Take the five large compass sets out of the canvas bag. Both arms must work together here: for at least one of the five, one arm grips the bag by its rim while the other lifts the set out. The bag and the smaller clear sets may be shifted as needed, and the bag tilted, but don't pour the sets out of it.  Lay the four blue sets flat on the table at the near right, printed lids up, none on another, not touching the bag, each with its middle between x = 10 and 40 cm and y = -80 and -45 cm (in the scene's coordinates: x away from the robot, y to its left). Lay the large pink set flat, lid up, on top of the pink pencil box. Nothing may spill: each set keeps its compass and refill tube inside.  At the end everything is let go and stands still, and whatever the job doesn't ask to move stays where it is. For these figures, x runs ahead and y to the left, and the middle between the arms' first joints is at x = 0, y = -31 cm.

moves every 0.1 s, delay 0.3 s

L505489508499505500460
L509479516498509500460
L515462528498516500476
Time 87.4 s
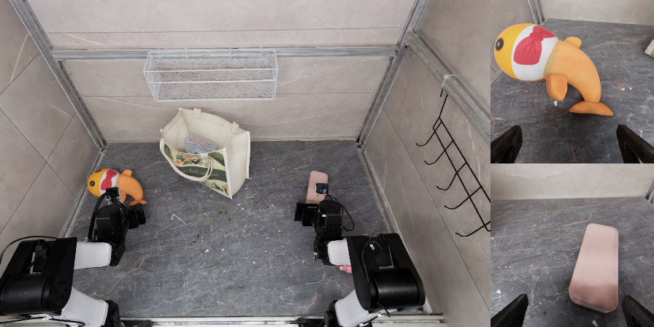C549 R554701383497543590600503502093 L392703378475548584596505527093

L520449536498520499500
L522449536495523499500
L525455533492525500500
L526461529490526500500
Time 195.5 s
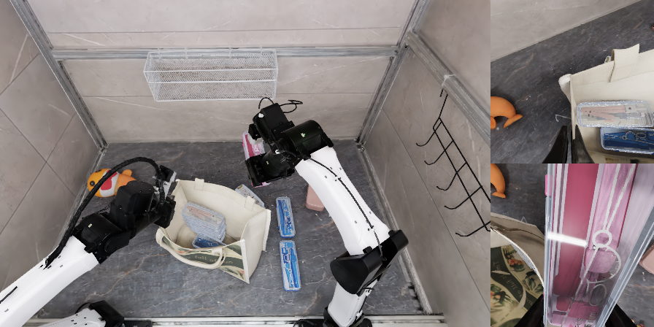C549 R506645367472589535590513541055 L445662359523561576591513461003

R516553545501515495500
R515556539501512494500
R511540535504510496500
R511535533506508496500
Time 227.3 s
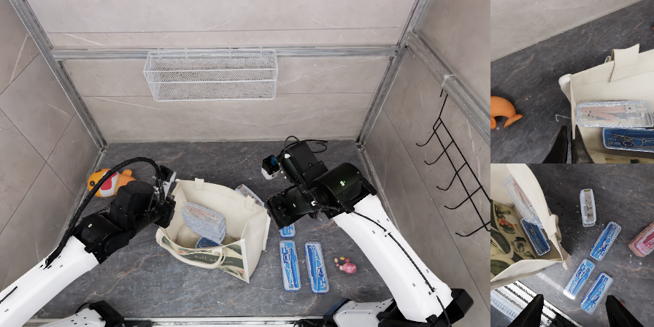C549 R517646342473589536580500559062 L445662359523561576591513462003

R457493496500483501500
R457500495499482499500
R457505495497482498500
R461507494497483497500
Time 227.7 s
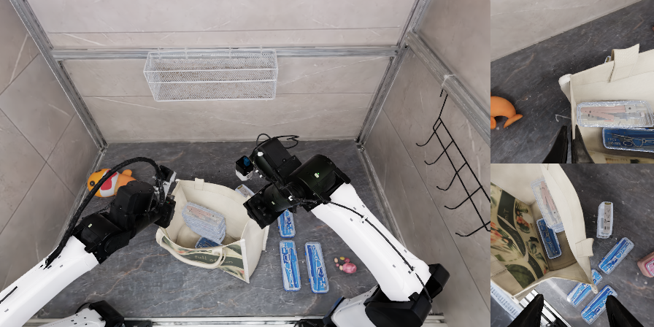C549 R504645342468589532569499572062 L445662359523561576591513462003

R469519495495486494500
R477529495493488491500
R483533495493490490500
R486537496492491489500
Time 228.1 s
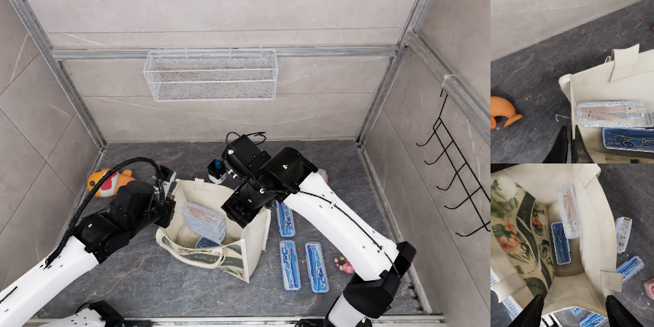C549 R491647342467591524556498583062 L445662359523561576591513462003

R490540495492493489500
R493542494491493488500
R495546493491494486500
R495548493490494485500
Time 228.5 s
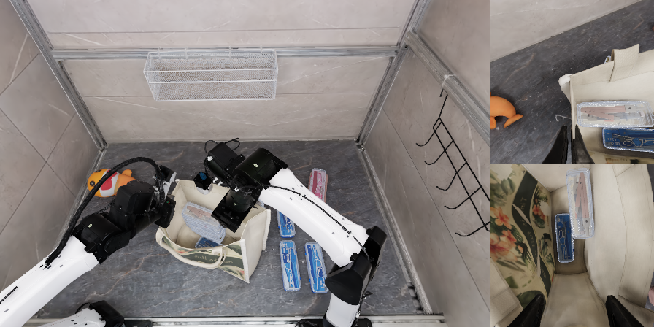C549 R486658342476596515548499588062 L445662359523561576591513462003

R497548493491494485500
R499549491492491488500
R501548488493488491500
R499543489494487494500
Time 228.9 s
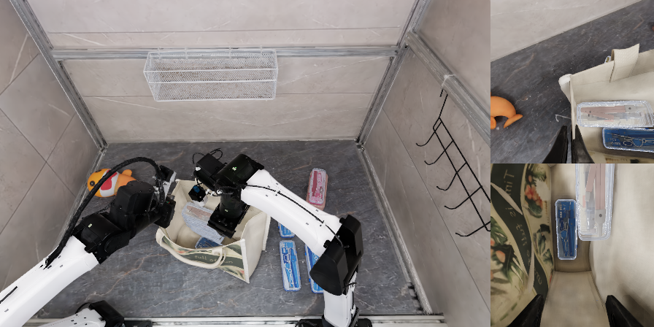C549 R485671342489599505544501590062 L445662359523561576591513462003

R495543491495489498500
R493546492495491501500
R493540491496493501500
R492536493496495503500
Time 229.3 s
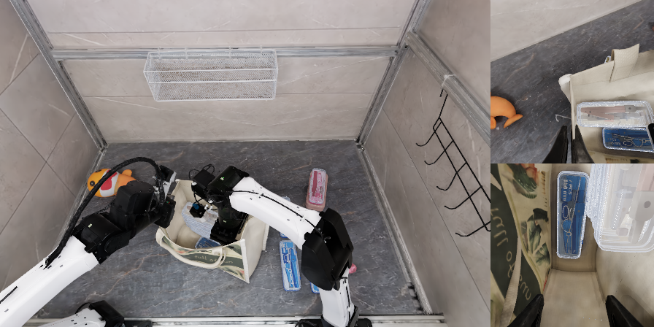C549 R486685340499600497536503593062 L445662359523561576591513462003

R491531496497497504500
R492530495497498503500
R494527495497499502500
R494520495497499502500
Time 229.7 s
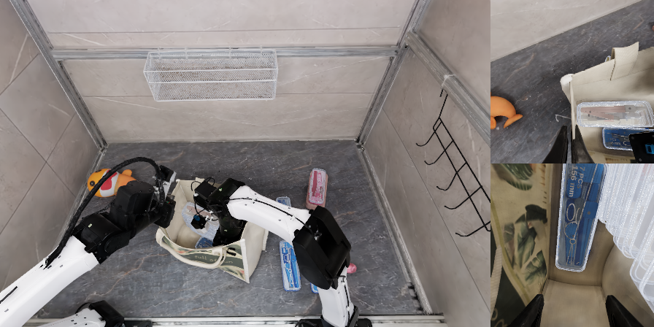C549 R486696339500600494530506595062 L445662359523561576591513462003

R496517495497499501500
R497515494
R498517493497499500500
R500517492497500500500
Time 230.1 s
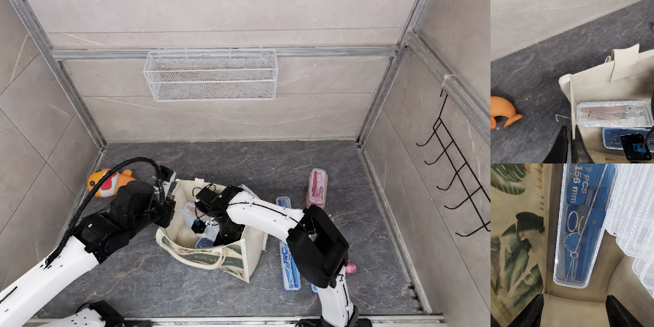C549 R485703338498600493529507595062 L445662359523561576591513462003

R500517493497500500500
R499517494497500500500
R499515495
R499513494497500499500
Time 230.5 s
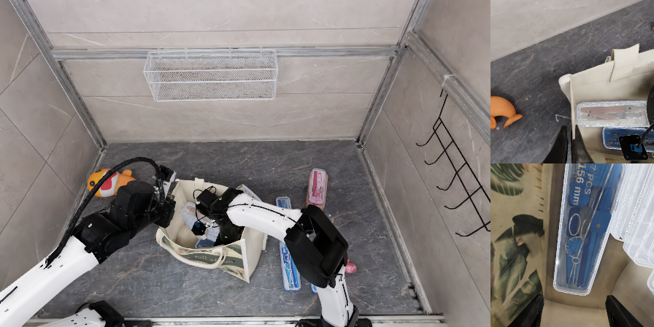C549 R485706338497600492529508595062 L445662359523561576591513462003

R500510494
R500508494
R501507495
R500507494
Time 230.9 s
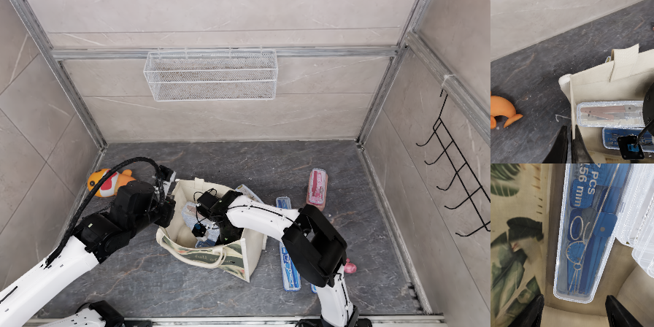C549 R485708338497600492529509595062 L445662360523561576592513462002

R501506495
R501504496
R500502497
R500500498
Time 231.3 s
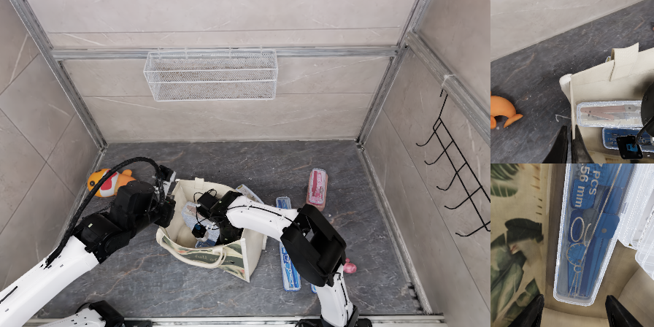C549 R484709338497600491529510595062 L445662360523561576592513462002

R500499498
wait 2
R500501500501500499500
R501503501503500499500
R501507501503500499500
R501510501
R500507501
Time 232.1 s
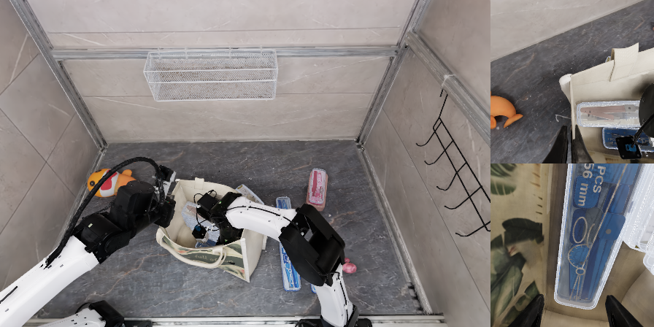C549 R484710337497599490529510595062 L445662360523561576592513462002

R500507501
R500509501
R500511500
R500509501
